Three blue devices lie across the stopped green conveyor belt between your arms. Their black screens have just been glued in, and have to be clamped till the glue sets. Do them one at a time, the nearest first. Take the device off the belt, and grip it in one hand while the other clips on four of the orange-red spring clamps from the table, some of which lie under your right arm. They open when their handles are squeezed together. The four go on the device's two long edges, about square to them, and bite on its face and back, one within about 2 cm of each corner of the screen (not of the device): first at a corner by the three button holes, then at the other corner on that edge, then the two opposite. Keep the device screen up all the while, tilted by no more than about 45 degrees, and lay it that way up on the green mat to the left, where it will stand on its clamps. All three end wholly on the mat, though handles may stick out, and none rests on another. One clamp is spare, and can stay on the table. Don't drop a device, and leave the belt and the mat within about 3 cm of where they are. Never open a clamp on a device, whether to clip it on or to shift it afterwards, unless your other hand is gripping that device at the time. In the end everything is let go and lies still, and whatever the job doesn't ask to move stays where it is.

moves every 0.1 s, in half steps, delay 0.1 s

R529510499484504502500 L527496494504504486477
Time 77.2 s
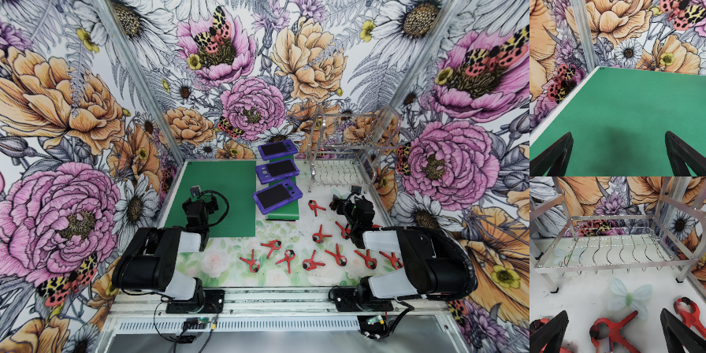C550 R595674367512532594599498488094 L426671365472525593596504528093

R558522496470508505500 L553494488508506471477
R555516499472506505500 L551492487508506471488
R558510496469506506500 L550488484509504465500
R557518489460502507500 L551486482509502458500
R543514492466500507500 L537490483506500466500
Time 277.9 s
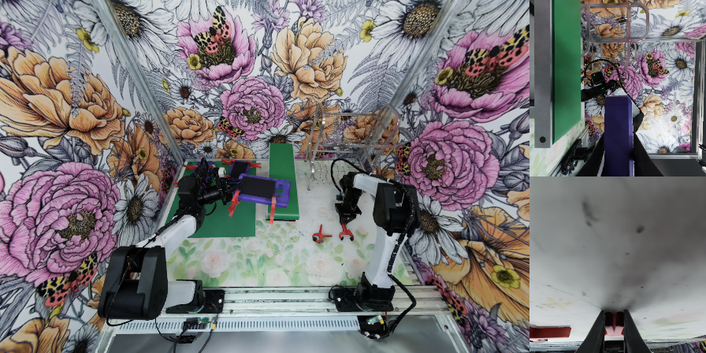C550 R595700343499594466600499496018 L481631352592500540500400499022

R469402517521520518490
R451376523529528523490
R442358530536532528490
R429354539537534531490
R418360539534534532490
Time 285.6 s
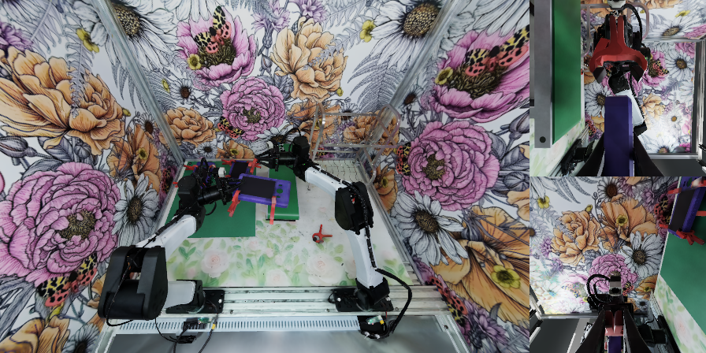C550 R489632386400500498500600500018 L481631352592500540500400499022

R470500459498484499490
R470500459498482499490
R473500460498484499490
R478500465498486499490
R483500473498488499490
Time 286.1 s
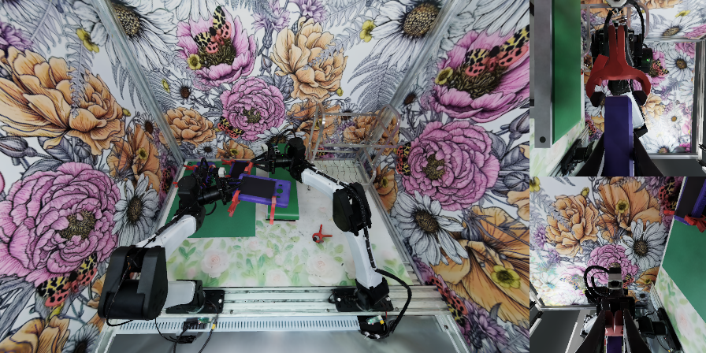C550 R484632379401500489500600500018 L481631352592500540500400500022

R487500479498492499490
R491500485498494499490
R491500490
R493500491498496499540
R491500490498496499540
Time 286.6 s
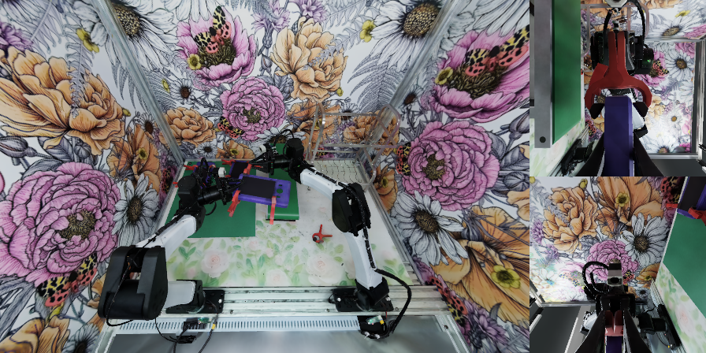C550 R483632377401500486500600500023 L481631352592500540500400500022

R491500490498496499534
R492500492498496499507
R494500493
hold
R515500521
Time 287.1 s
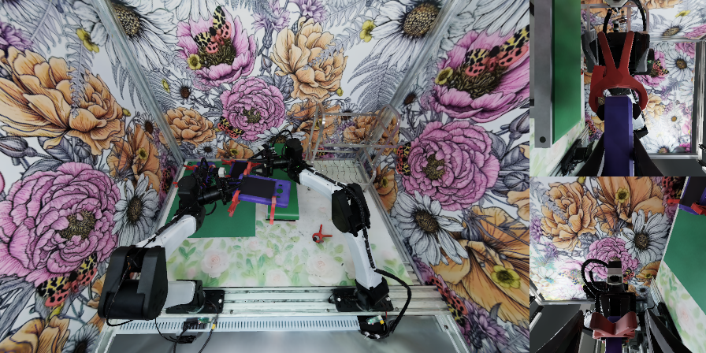C550 R482632376401500484500600500062 L481631352592500540500400500022

R530498543
R552506546489510491500
R569534547476522479500
R589554536466530468500 L500504500
R599548514465534464500
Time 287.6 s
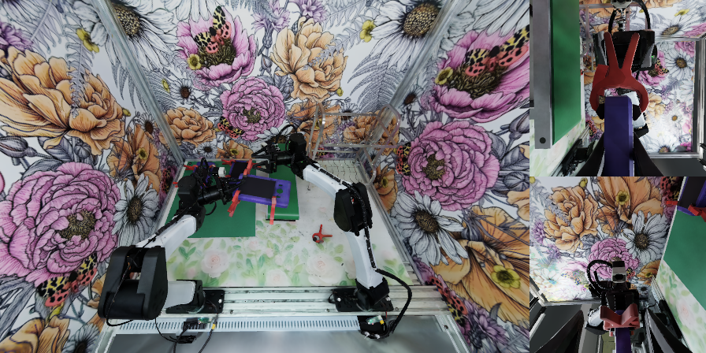C550 R488630379401503486504600496062 L481631352592500540501400499022

R595538486468530463531
R589542470471526462531
R571550476475520468516
R572562474473520467500
R578570470469520465500
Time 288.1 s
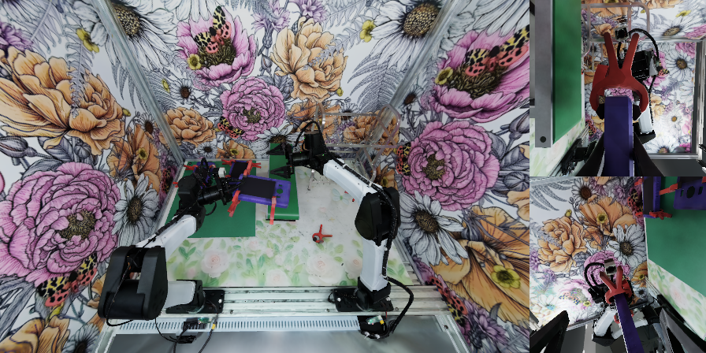C550 R503629376402519500519596481092 L481631352592500540500400500022

R579566468470520468500
R584556462473520467500
R585552458475520468500
R583554457475518468500
R583560457473518467500
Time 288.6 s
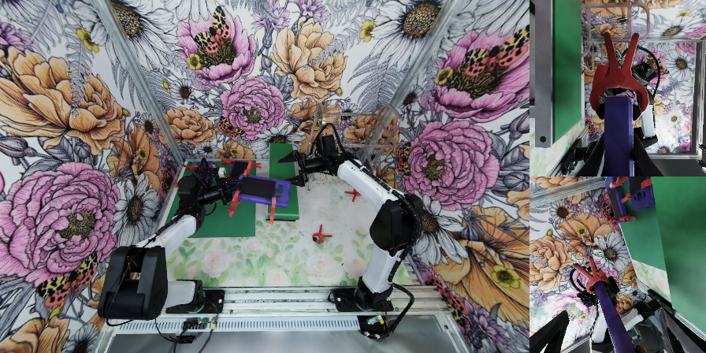C550 R518635368408538508534587465093 L481631352592500540500400500022

R584568455471516466500
R580570454468516467500
R579576453469514465500
R578578450469514465500
R576580450468514467500
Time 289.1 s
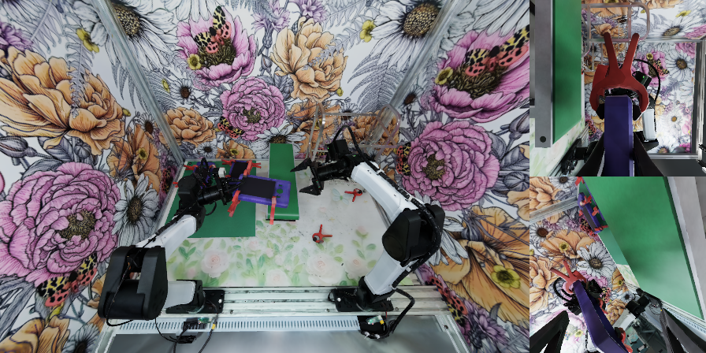C550 R532641360417555511544575451093 L481631352592500540500400500022

R576584450468512467500
R578584450468512467500
R578588450469512465500
R558570460476508475500
R557570459476508475500
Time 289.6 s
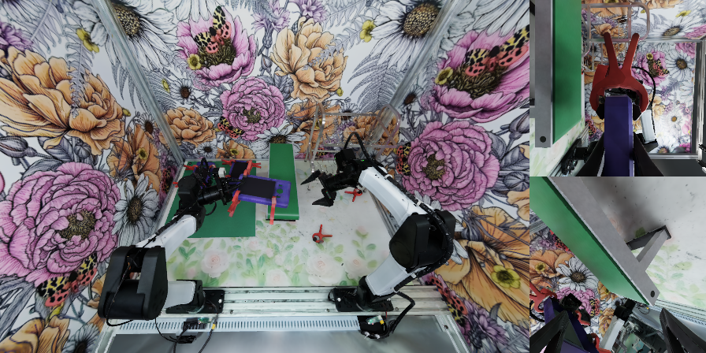C550 R544652352429570508552559438093 L481631352592500540500400500022

R559572458476508475500
R568582453471510470500
R558570460476508475500
R558570460474508474500
R560574456472508473500
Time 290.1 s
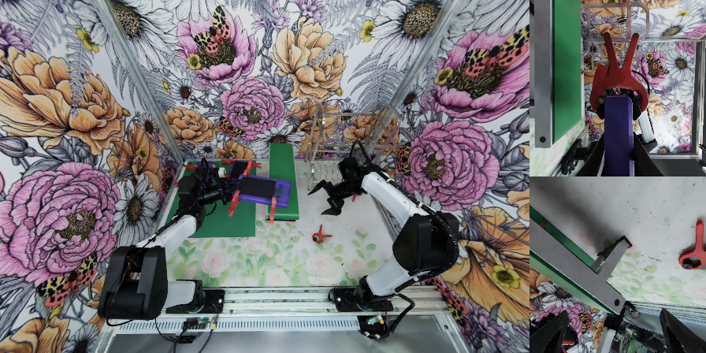C550 R553661346440580504556545430093 L481631352592500540500400500022

R568584448469508470500
R554568455473506476500
R551570456472506475500
R553576457470508472500
R554586454467510471500
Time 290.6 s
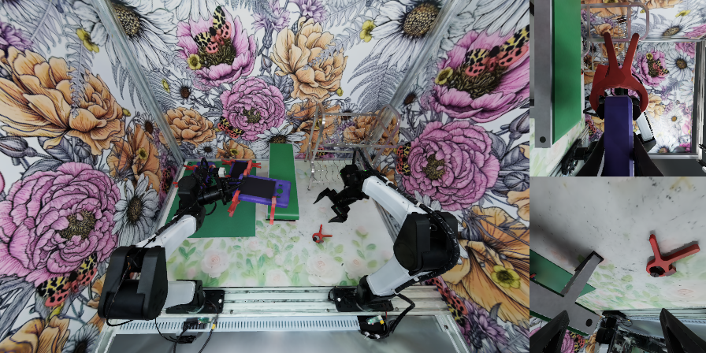C550 R562671341452588498559531425093 L481631352592500540500400500022

R551590456465510470500
R544586462467510471500
R540580467468510473500
R536572467471510477500
R531562468472510479500
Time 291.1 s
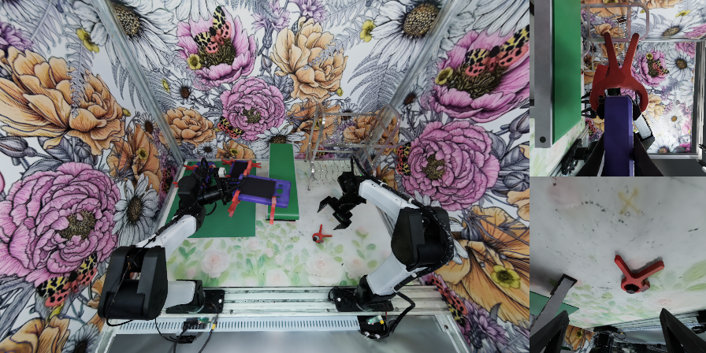C550 R568681338465593491560515421093 L481631352592500540500400500022

R524554469475510483500
R521550472477508488500
R517550470478508491500
R514550471479506493500
R512550471479506493500
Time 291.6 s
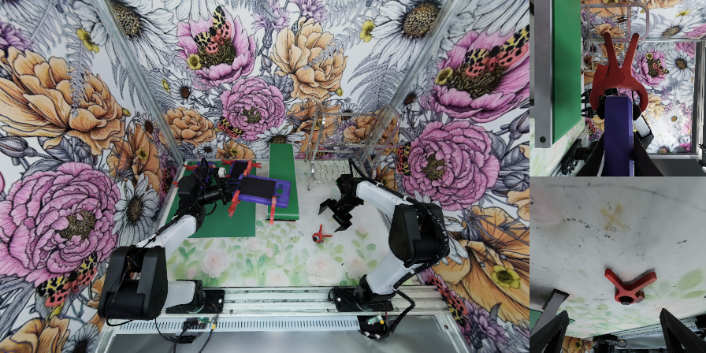C550 R570686337470595489559509419093 L481631352592500540500400500022

R512550472481506494500
R512544472481506494500
R512538471481506494500
R512534471481506494500
R512532471480506496500
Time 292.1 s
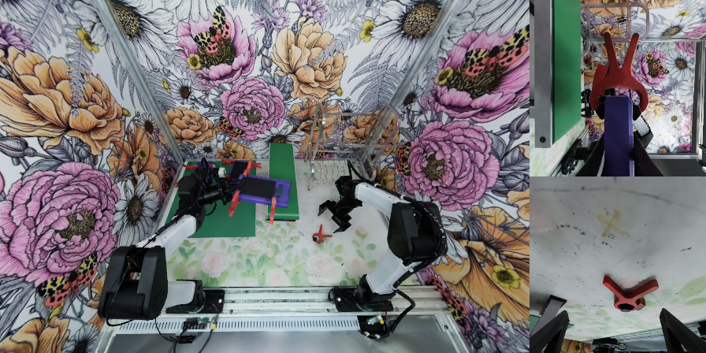C550 R571689337470595489558509419093 L481631352592500540500400500022

R511532468478506495500
R511530468478506495500
R508526471483504495500
R508514477486502496500
R504504486493502497500
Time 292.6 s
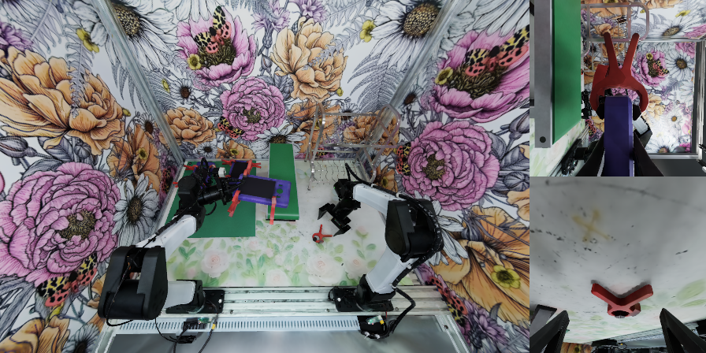C550 R571692335471594483557503418093 L481631352592500540500400500022

R502500494
hold
hold
hold
hold
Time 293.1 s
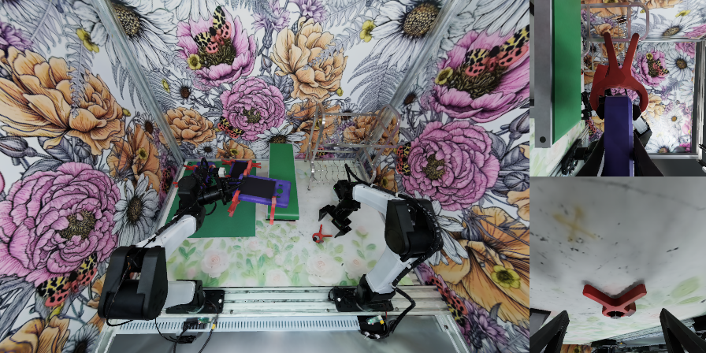C550 R572693333472594481557500418093 L481631352592500540500400500022

hold
R501516503
R501532503
R501542503
R501542503
R501530509
R502520512506500501500
R500512511506500502500
